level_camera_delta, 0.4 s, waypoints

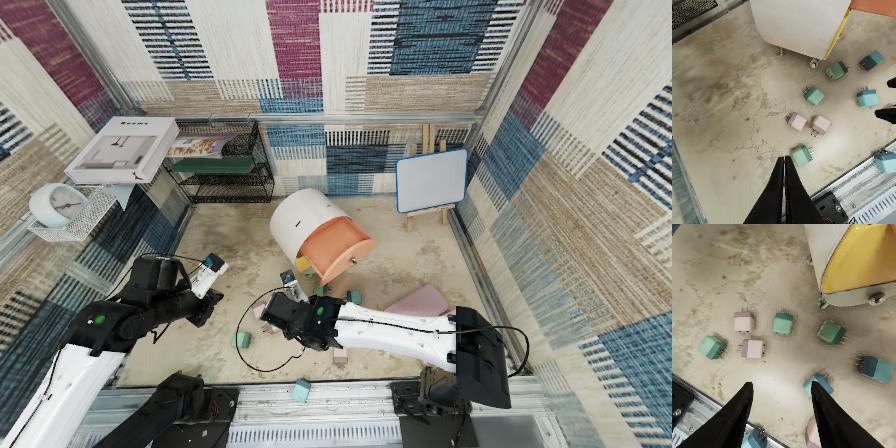R -110 657 231, -31 82 48, 88 6 46, 61. L -303 591 245, 25 83 50, 86 5 -52, 0. Camera 800, -1 78 63, 100 1 0

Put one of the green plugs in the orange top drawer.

R453559558503523491501 L484505475507486490500
